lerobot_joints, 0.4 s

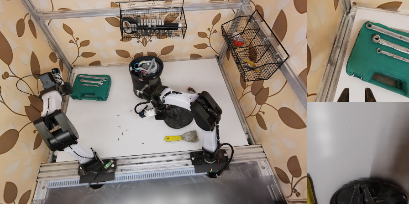R joints 45 110 80 -62 0 -48, 240 -58 57, -3 -2 -100, 100 6 -3, 4. L joints 25 95 73 -25 11 11, 424 474 173, 69 13 -71, 18 -98 -1, 19. Camera -190 -1 956, 52 -2 -86, -8 -100 -2
{"right_j1.pos": 45.0, "right_j2.pos": 110.1, "right_j3.pos": 80.2, "right_j4.pos": -62.4, "right_j5.pos": 0.4, "right_j6.pos": -47.8, "right_grip.pos": 4, "left_j1.pos": 24.7, "left_j2.pos": 94.6, "left_j3.pos": 72.7, "left_j4.pos": -24.9, "left_j5.pos": 10.9, "left_j6.pos": 10.9, "left_grip.pos": 21}

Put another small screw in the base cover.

{"right_j1.pos": 36.4, "right_j2.pos": 103.8, "right_j3.pos": 73.8, "right_j4.pos": -59.9, "right_j5.pos": 0.9, "right_j6.pos": -55.8, "right_grip.pos": 0, "left_j1.pos": 24.7, "left_j2.pos": 94.6, "left_j3.pos": 72.7, "left_j4.pos": -24.9, "left_j5.pos": 10.9, "left_j6.pos": 10.9, "left_grip.pos": 20}
